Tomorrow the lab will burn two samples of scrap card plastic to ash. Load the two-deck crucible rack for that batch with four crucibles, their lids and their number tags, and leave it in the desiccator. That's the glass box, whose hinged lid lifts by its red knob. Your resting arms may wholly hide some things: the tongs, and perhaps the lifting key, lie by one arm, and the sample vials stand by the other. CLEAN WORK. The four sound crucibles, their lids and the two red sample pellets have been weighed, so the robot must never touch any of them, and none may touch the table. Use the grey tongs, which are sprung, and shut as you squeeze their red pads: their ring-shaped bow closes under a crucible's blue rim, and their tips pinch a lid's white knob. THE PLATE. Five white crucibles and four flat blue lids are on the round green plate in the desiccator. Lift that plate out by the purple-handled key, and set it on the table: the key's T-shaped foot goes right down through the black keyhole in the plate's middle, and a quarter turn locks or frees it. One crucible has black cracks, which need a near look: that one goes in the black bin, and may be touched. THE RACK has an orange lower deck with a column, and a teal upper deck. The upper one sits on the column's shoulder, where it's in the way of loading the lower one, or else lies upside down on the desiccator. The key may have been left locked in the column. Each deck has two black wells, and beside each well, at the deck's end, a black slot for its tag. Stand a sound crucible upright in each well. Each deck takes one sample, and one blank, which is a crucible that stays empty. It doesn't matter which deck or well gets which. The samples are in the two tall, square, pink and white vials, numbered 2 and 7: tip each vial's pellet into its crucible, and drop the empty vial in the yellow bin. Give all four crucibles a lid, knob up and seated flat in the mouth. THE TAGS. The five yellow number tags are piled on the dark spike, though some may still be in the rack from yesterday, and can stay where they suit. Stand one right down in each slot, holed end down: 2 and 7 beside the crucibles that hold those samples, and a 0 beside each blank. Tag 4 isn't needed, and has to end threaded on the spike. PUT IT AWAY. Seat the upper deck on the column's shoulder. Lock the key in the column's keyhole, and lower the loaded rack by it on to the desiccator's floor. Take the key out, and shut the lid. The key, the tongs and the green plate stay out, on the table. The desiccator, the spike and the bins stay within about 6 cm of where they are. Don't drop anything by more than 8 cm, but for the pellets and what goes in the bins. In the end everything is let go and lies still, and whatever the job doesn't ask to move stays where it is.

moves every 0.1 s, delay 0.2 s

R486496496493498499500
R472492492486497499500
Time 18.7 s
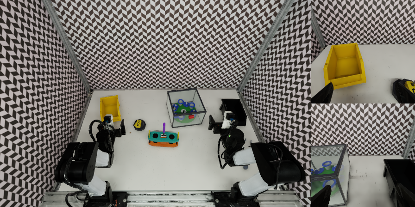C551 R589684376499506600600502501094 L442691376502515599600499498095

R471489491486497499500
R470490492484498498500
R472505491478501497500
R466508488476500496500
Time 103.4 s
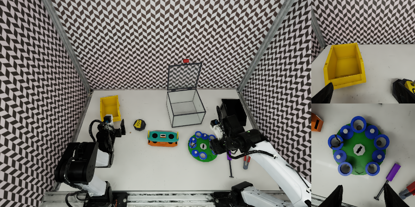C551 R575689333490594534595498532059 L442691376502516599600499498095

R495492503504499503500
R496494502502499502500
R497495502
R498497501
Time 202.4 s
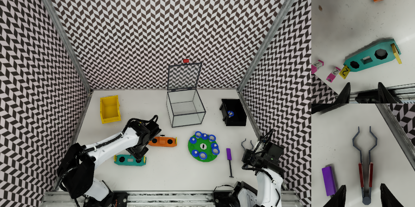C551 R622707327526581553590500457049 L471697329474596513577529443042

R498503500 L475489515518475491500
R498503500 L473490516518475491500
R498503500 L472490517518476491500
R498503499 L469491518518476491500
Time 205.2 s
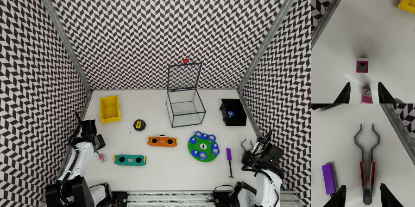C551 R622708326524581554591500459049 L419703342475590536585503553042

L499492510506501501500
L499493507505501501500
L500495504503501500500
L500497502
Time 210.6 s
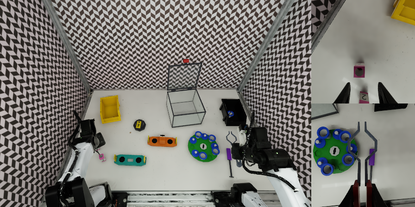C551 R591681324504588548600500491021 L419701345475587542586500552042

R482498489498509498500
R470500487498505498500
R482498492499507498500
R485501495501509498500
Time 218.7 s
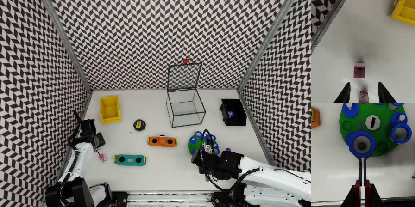C551 R559695315502592540600501493018 L419701345475587542586500552042

R468452513498501495500
R465464513499501497500
R466472513
R468478511
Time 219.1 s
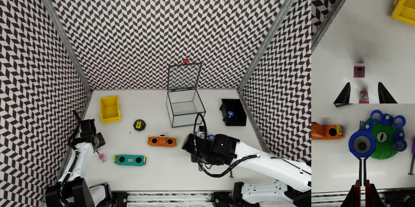C551 R547677320503592540600500493018 L419701345475587542586500552042

R479484507
R475489508
R471491510
R462491514
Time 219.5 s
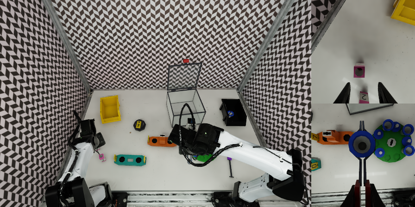C551 R536672325504592539600499493018 L419701345475587542586500552042

R469493511
R470497510
R469499511
R460501514
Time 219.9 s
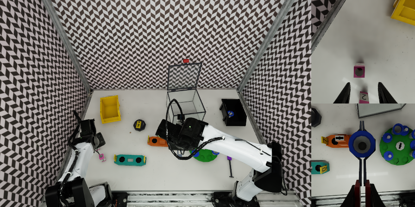C551 R526671330504592539600498493018 L419701345475587542586500552042

R469502510
R471507509
R470510510
R463513513
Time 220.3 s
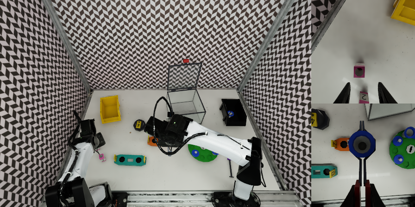C551 R516674334505592538600498493018 L419701345475587542586500552042

R471512509
R474518508
R475521507
R471526509
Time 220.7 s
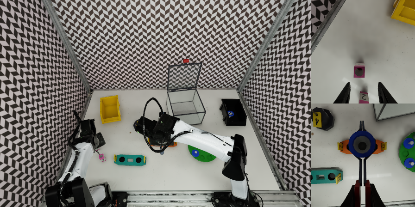C551 R508679338506592538600496493018 L419701345475587542586500552042

R474521508
R478524506502501502500
R482523504503501503500
R485524503503501504500
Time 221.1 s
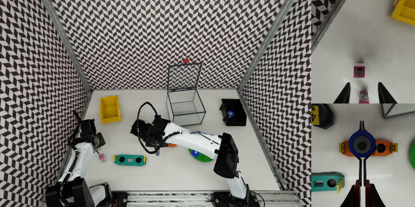C551 R503689340508593537600495493018 L419701345475587542586500552042

R488528501
R490524500
R490520500
R492517499
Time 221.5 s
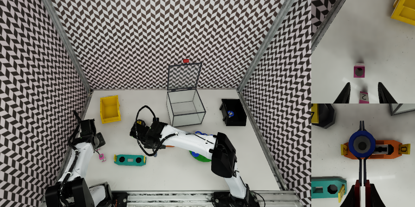C551 R500696342506592538600497493018 L419701345475587542586500552042

R494516499
R496516498
R496514498
R497514498
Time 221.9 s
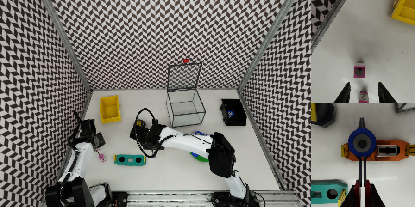C551 R499700342504592539600498492018 L419701345475587542586500552042

R496513498
R497512498
R497510497
R498507497
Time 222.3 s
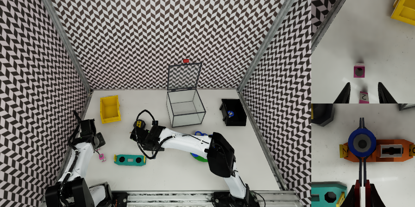C551 R499703342504592539600499492018 L419701345475587542586500552042

R498506497
R498505497
R498505497
R499505497
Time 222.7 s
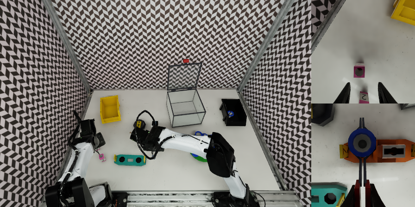C551 R499703342504592539600499492018 L419701345475587542586500552042

R500503498
R500500500
R501499502
R501499502
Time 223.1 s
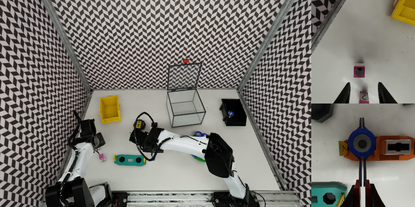C551 R498705341504592538600499492018 L419701345475587542586500552042

hold
hold
hold
hold
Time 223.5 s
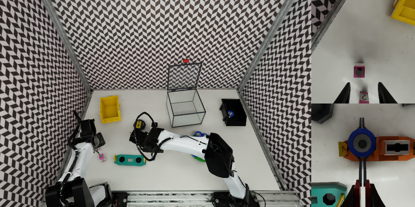C551 R498705341505592539600498492018 L419701345475587542586500552042

R499502498
R498504496
R498506495
R497509493
R497510493
R497510493
R498507495
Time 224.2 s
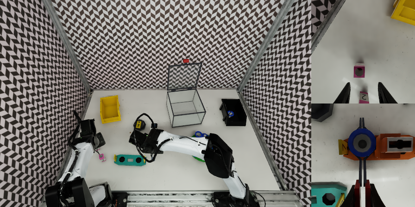C551 R498706340505592539600498492018 L419701345475587542586500552042

R498504497
R499502499
hold
hold
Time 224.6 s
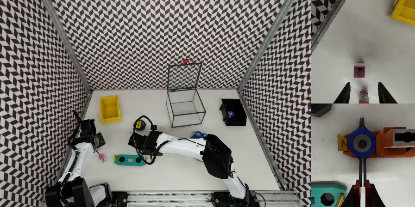C551 R497708339505592539600498492018 L419701345475587542586500552042

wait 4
R500504499
R500506500
R500508500
R499509500
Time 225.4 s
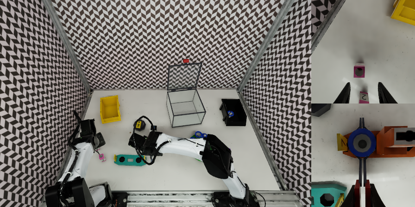C551 R497709339505592539600498492018 L419701345475587542586500552042

R499506500
R498506501
R498506501
R499505500
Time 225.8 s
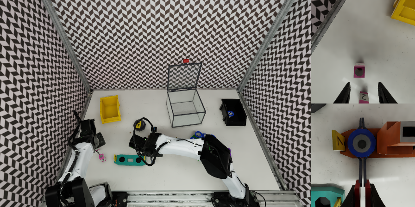C551 R497712339505592539600498492018 L419701345475587542586500552042

R500503500
hold
hold
hold
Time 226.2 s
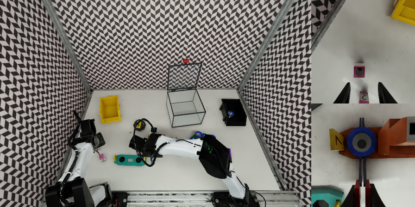C551 R497713339505592539600498492018 L419701345475587542586500552042

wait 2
R500500500500500500509
R500500500499500500509
R500500500500500500505
hold
